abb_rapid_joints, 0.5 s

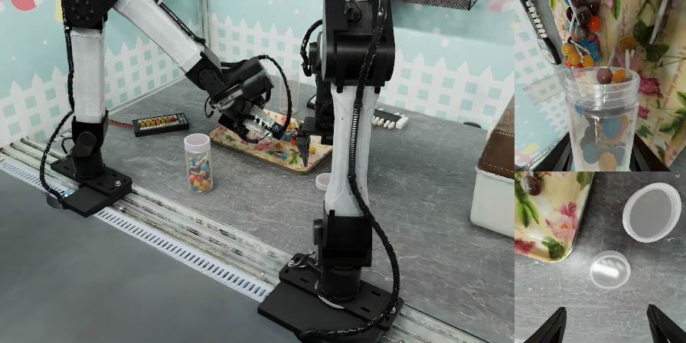R joints 33 103 72 -60 0 10, 269 -135 67, -1 -1 -100, 37 -93 1, 77. L joints -50 99 52 -12 -42 59, 326 95 79, 75 16 -65, -67 17 -73, 52. Camera -550 -517 629, 69 47 -55, 56 -83 0
T_ROB_R: MoveAbsJ [32.7,103.4,72.0,-59.5,-0.3,10.2], vmax, fine, tool0;
T_ROB_R: g_MoveTo 77.4;
T_ROB_L: MoveAbsJ [-50.4,98.6,51.7,-12.4,-42.2,59.0], vmax, fine, tool0;
T_ROB_L: g_MoveTo 51.5;

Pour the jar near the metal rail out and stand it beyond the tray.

T_ROB_R: MoveAbsJ [38.7,96.0,73.8,-68.1,-0.7,16.9], vmax, fine, tool0;
T_ROB_R: g_MoveTo 77.8;
T_ROB_L: MoveAbsJ [-51.4,101.8,57.5,-23.2,-49.8,61.6], vmax, fine, tool0;
T_ROB_L: g_MoveTo 39.8;
